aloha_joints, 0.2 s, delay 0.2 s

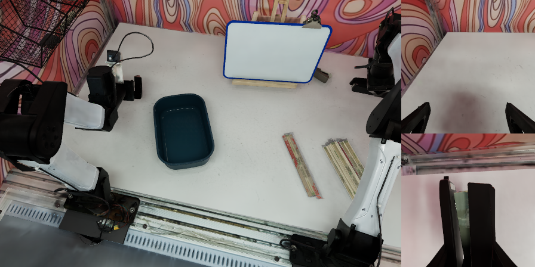R joints -7 146 141 -71 21 82, 531 -433 79, 17 -39 -91, -98 -1 -18, 46. L joints 7 86 22 42 -4 4, 379 369 92, 90 20 -39, 19 -98 -8, 91. Camera -126 -4 716, 49 12 -86, 22 -98 0
[0.128, 1.496, 0.379, 0.729, -0.065, 0.072, 1.00, -0.121, 2.552, 2.459, -1.244, 0.366, 1.427, 0.51]

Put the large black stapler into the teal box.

[0.128, 1.496, 0.379, 0.729, -0.065, 0.072, 1.00, -0.113, 2.500, 2.484, -1.257, 0.372, 1.429, 0.02]
